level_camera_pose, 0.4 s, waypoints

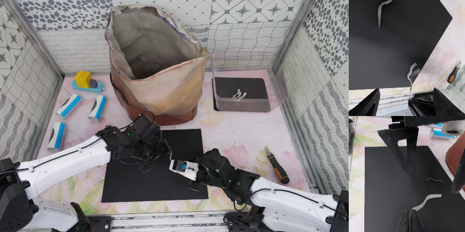R -7 733 249, -80 51 33, 26 -21 94, 3. L -65 719 291, 45 88 15, 76 -46 46, 74. Camera 850, -2 84 54, 100 3 0
R498683312420551533526479594003 L484680323545588515576454546074

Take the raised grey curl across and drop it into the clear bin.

R519675335436540566565481574000 L454683334534590526589461521075
